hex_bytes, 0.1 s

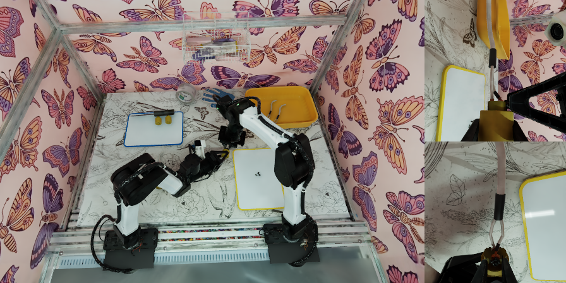R 55 849 480, -16 99 -3, 97 15 -19, 14. L 44 873 452, 79 18 58, 21 -98 2, 31. Camera 974, -1 86 51, 100 1 0

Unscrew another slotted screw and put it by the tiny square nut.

8028048007FC8117F6D86800800800800800800FFF
